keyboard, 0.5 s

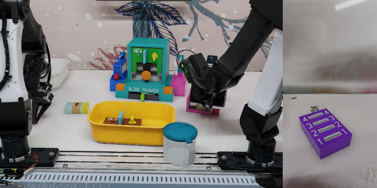R 225 400 983, 31 42 85, 94 0 -34, 58. L -369 449 925, -18 90 -39, 91 0 -42, 94. Camera 467, 0 37 93, 100 0 0

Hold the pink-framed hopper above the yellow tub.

R> a5 r10 s37 k3 l2 L> d8 r37 w8 k1 q1
